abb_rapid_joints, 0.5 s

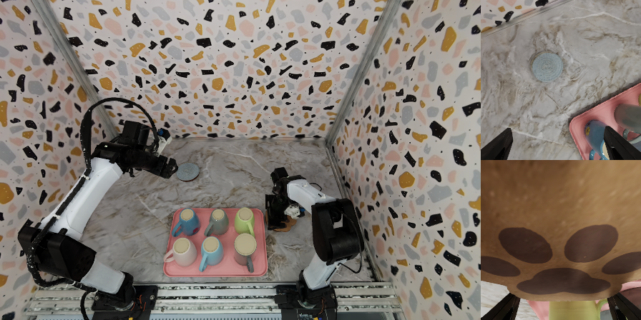R joints 13 97 60 -52 -15 104, 271 -199 45, -3 25 -97, -100 1 3, 89. L joints -13 90 92 -59 7 10, 374 198 257, 52 -25 -82, -43 -90 1, 91. Camera -137 -56 886, 65 -2 -76, -1 -100 2
T_ROB_R: MoveAbsJ [13.1,97.1,59.9,-52.1,-14.9,104.4], vmax, fine, tool0;
T_ROB_R: g_MoveTo 88.6;
T_ROB_L: MoveAbsJ [-13.3,89.6,92.1,-59.1,7.4,10.3], vmax, fine, tool0;
T_ROB_L: g_MoveTo 91.1;

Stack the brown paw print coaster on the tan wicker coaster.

T_ROB_R: MoveAbsJ [13.8,99.0,57.3,-46.6,-14.7,104.6], vmax, fine, tool0;
T_ROB_R: g_MoveTo 92.2;
T_ROB_L: g_MoveTo 91.7;
